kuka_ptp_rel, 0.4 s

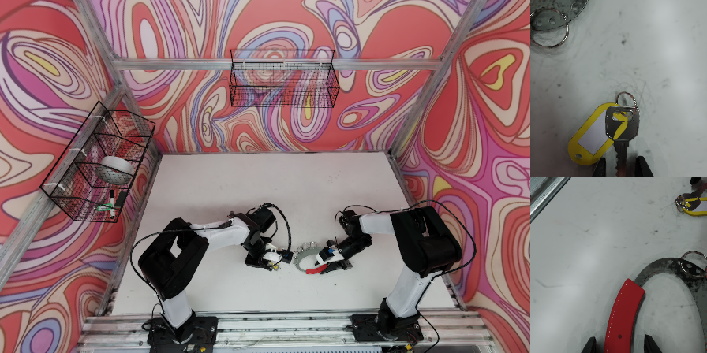R joints 13 105 44 -45 -50 -109, 179 -136 15, -32 70 -63, 91 41 -1, 30. L joints -43 101 56 -37 19 66, 199 52 16, -13 -33 -94, -95 31 2, 20. Camera -118 59 880, 63 0 -77, -1 -100 0

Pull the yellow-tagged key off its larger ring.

R: PTP_REL {A1 -0.04, A2 -0.05, A3 -0.12, A4 0.11, A5 -0.04, A6 -0.02}
R: GRIP(18.3)
L: PTP_REL {A1 0.05, A2 0.07, A3 0.13, A4 -0.09, A5 0.15, A6 0.29}
L: GRIP(10.4)
